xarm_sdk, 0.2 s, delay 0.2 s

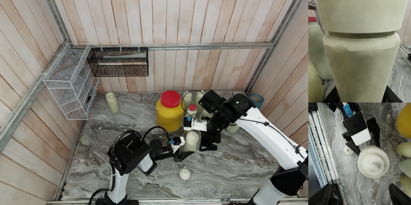R 223 -71 259, -1 29 -96, 98 -18 -7, 93. L 254 -38 127, 25 -97 1, -97 -25 -4, 57. Camera -139 101 911, 66 4 -75, 3 -100 -3
right.set_servo_cartesian([223.2, -70.8, 259.1, -176.1, -16.4, 78.3])
right.set_gripper_position(846)
left.set_servo_cartesian([254.0, -38.0, 127.3, -79.3, -88.0, -176.3])
left.set_gripper_position(520)

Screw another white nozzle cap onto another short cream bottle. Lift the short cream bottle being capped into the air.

right.set_servo_cartesian([251.2, -60.2, 243.3, -182.6, -36.4, 107.4])
right.set_gripper_position(847)
left.set_servo_cartesian([241.5, -47.9, 114.7, -163.3, -88.3, -96.2])
left.set_gripper_position(150)
